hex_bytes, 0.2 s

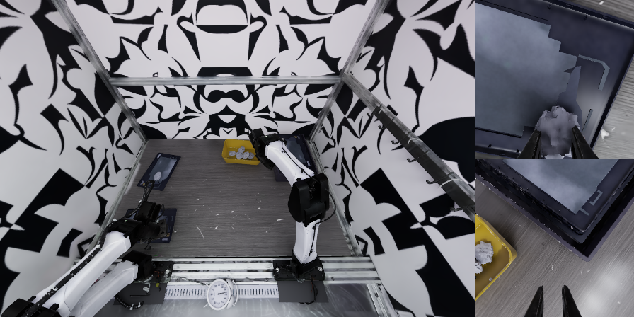R 169 649 487, 36 87 34, 63 4 -78, 20. L -343 780 193, -4 98 21, 96 -2 28, 30. Camera 801, 0 78 62, 100 -1 0

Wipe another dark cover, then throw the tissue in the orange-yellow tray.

800800800800800800C868447DD6328167F27F0FFF
